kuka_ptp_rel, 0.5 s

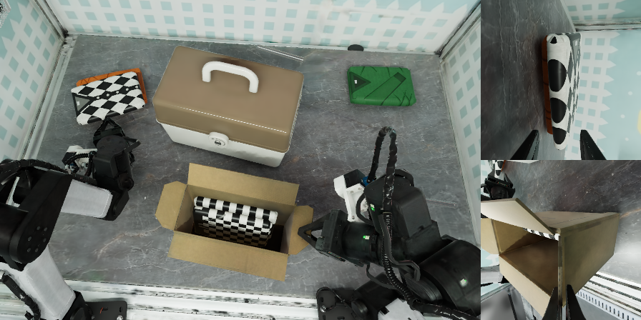R joints 27 37 48 -63 -26 54, 129 -160 213, 30 63 -72, -20 -69 -69, 2. L joints -18 113 34 58 -33 -101, 437 267 59, 90 30 -31, 30 7 95, 40. Camera 19 -34 807, 39 -2 -92, -4 -100 1

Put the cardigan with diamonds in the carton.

R: PTP_REL {A1 -0.80, A2 0.21, A3 -0.03, A4 0.10, A5 -1.48, A6 -0.48}
R: GRIP(0.0)
L: PTP_REL {A1 0.45, A2 2.20, A3 1.56, A4 0.52, A5 0.50, A6 0.33}
